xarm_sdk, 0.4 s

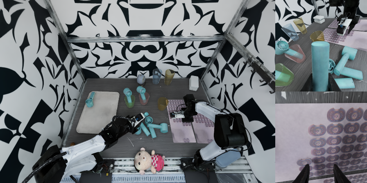R 295 -280 36, 13 2 -99, 99 1 13, 39. L 231 42 170, 61 -71 -34, -79 -55 -27, 22. Camera -119 66 887, 62 -1 -78, -1 -100 0
right.set_servo_cartesian([295.3, -280.3, 36.3, 172.6, -0.9, 90.4])
right.set_gripper_position(365)
left.set_servo_cartesian([230.6, 42.1, 170.3, -140.7, -64.3, -91.6])
left.set_gripper_position(210)

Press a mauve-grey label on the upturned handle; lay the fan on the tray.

right.set_servo_cartesian([268.1, -285.0, 20.2, 179.1, -0.2, 90.4])
right.set_gripper_position(356)
left.set_servo_cartesian([234.2, 41.8, 182.7, -130.7, -66.1, -100.0])
left.set_gripper_position(103)
